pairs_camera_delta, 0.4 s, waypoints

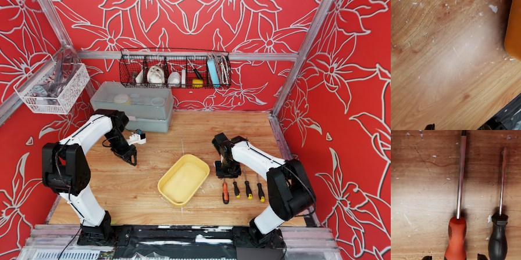R 139 216 841, 0 64 76, 100 0 0, 34. L -285 143 821, 26 78 57, 76 20 -62, 35. Camera 850, 1 -66 -75

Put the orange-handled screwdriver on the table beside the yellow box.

R: position x=+3 y=-10 z=-32 rotation rx=-2.0 ry=-0.2 rz=+0.2 grip=+1 | L: position x=+0 y=+0 z=+0 rotation rx=-0.1 ry=+0.0 rz=+0.1 grip=-1
